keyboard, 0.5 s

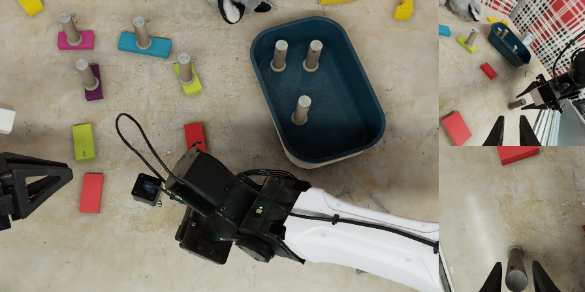R -45 794 186, -44 89 15, 33 0 94, 31. L -209 686 226, 87 32 37, 49 -64 -59, 16. Camera 853, 0 93 36, 100 0 0

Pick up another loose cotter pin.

R> d42 r30 s9 i2 q3 l4 L> x1
